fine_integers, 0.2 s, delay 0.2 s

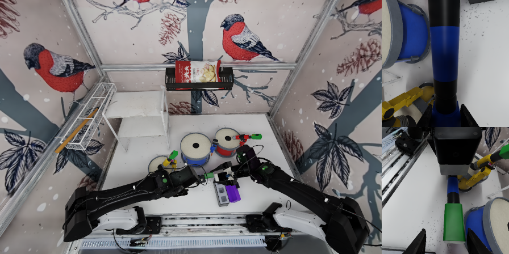R 172 -53 172, 4 84 -54, 88 22 41, 47. L 163 97 145, 48 -17 -86, -88 -17 -45, 31. Camera -124 59 879, 65 -1 -76, -1 -100 0
17203,-5349,17244,-12698,-20452,-11610,4702,16313,9739,14499,-21515,18827,-7229,3103

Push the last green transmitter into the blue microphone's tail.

18204,-3905,16926,-12874,-20448,-12069,4777,16313,9739,14499,-21515,18827,-7229,0
